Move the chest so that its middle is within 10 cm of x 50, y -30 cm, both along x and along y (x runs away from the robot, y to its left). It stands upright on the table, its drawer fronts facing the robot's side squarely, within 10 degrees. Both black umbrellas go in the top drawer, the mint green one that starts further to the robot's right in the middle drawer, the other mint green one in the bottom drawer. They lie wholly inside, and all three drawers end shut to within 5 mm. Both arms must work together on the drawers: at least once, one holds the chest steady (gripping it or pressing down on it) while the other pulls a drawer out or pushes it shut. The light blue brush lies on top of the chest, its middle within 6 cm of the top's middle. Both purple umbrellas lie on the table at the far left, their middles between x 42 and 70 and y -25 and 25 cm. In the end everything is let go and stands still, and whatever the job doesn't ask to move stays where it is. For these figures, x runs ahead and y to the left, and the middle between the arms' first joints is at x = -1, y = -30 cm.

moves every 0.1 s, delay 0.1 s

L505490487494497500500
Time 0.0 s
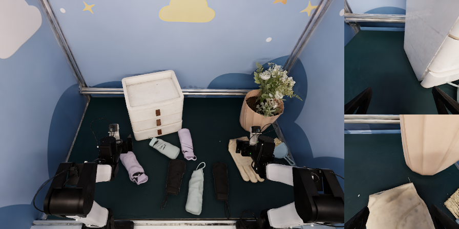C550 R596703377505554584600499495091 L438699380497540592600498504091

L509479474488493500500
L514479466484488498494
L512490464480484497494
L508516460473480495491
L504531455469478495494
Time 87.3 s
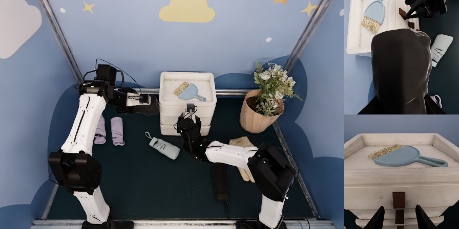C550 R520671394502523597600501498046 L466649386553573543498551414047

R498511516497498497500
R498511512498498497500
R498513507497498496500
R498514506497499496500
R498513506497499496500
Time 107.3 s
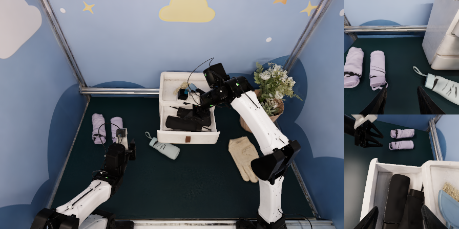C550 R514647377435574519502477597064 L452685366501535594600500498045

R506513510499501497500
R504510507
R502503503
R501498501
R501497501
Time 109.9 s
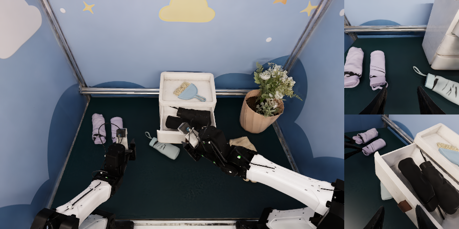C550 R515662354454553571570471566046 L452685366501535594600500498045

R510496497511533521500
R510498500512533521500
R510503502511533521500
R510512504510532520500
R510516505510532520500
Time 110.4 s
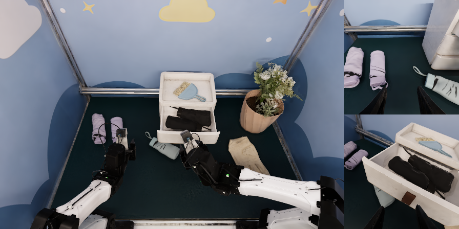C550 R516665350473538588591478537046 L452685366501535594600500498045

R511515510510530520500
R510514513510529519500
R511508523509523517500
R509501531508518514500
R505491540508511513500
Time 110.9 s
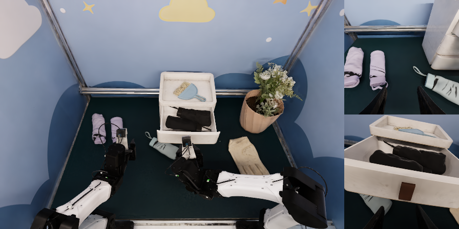C550 R517676355497531595599488508046 L452685366501535594600500498045

R504485546507508511500
R501486546506504509500
R498488547504501506500
R497490547504500505500
R496491547503499504500
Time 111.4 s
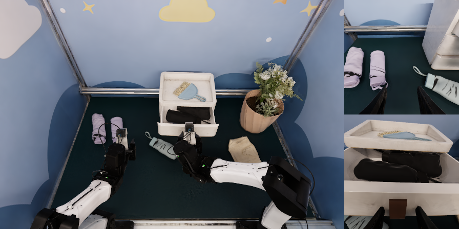C550 R520675372504527596600495497046 L452685366501535594600500498045

R496491547504498504500
R496492547503498504500
R495492542504498503500
R495492538504498503500
R495492530504498503500
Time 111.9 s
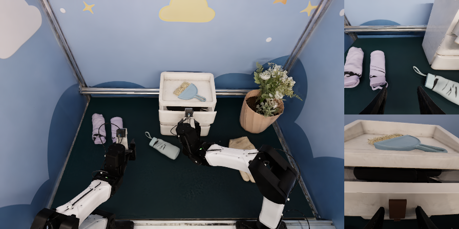C550 R520675390504528596600496497046 L452685366501535594600500498045

R495492524503498503500
R496493521503498503500
R496493521503499503500
R497495516503499502500
R498496510503499502500
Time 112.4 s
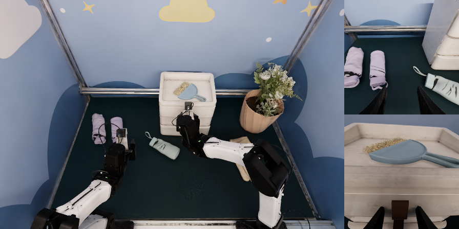C550 R520675398503527596600497498046 L452685366501535594600500498045

R498497505502499502500
R498497504502500502500
R498496490503500502500
R498496477503500502500
R497500467500497501500
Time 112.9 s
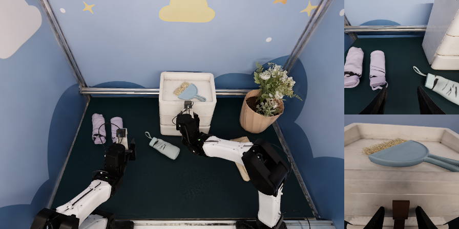C550 R519676399502527596600496499046 L452685366501535594600500498045

R495499460497495500500
R491496466495491499517
R491499472491488498517
R490510478487485496520
R488519479484482493511
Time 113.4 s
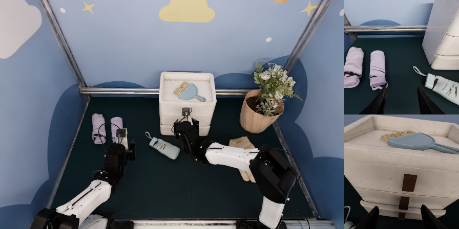C550 R516676389494533594599493509065 L452685366501535594600500498045

R487522479483481492513
R486520480483480492508
R485514481484480493500
R484508483485480494500
R485506485485480494500
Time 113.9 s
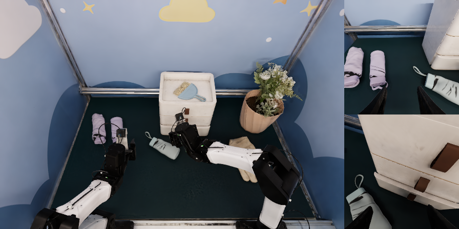C550 R510687381477556579593488536080 L452685366501535594600500498045

R486509485484480493500
R486514484484480492500
R486521482483479491500
R487528481482479490500
R489531480481479489500
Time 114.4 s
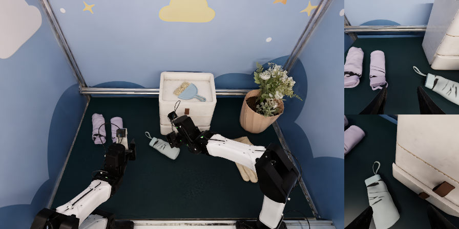C550 R504688378465569563582490556080 L452685366501535594600500498045

R490527481482480490500
R491523482484482491500
R493519483486484493500
R495518484488487494500
R497516486489489494500
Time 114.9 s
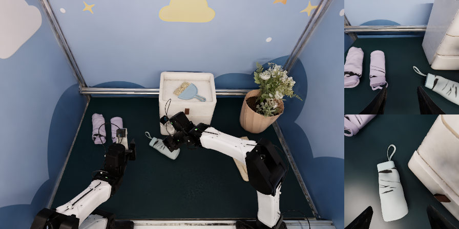C550 R500695374462582542568494573080 L452685366501535594600500498045

R498515488490490495500
R497513489491491495500
R498513489491491495500
R499512490492493496500
R501510492494495497500
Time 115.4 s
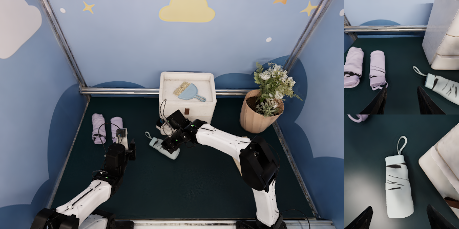C550 R498699371462587530559498581080 L452685366501535594600500498045

R502508493495497498500
R502506495497498499500
R501505497
R501504497
R501505498
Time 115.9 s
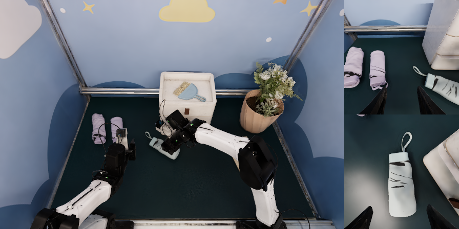C550 R498700370462589527557499582080 L452685366501535594600500498045

R502504498
R501504499
R501502499
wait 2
R496512504500498499500
R490523509500497499500
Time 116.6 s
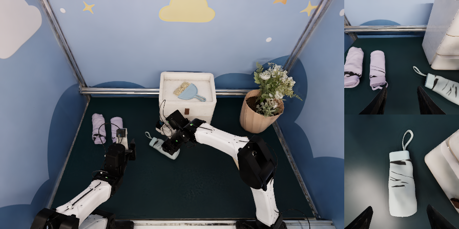C550 R498701370463589525556500583080 L452685366501535594600500498045

R486532513500496500500
R482531516501496502500
R482524516503498503500
R480517517504499504500
R482513514505499505500
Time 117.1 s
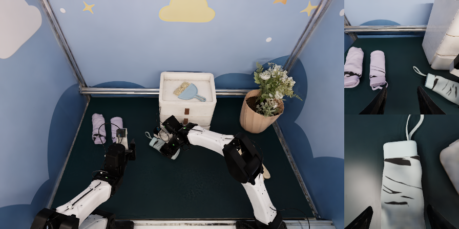C550 R495716372466592520553502585080 L452685366501535594600500498045

R485512512505499505500
R489505508504499504500
R491501505503500503500
R493499503502500502460
R494498503502500502460
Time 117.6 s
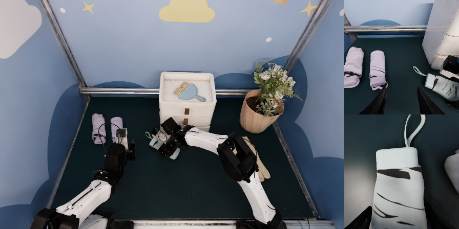C550 R493721374464591522553501585071 L452685366501535594600500498045

R495498503502500502460
R495498503502500502460
R495498503502500502460
R496498503502500502460
R497491503
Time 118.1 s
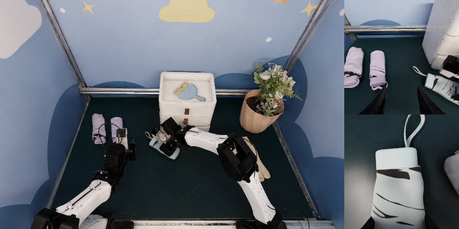C550 R493721375463590522553501585050 L452685366501535594600500498045

R498485502
R500473501
R501462500
R502448499
R502435499
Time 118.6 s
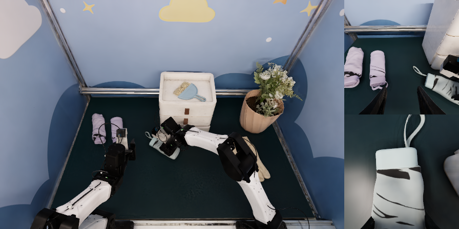C550 R493720374464591521553501585050 L452685366501535594600500498045

R502424499503500503490
R503417499504500503490
R503430498504500504490
R504448497503500503490
R506465495
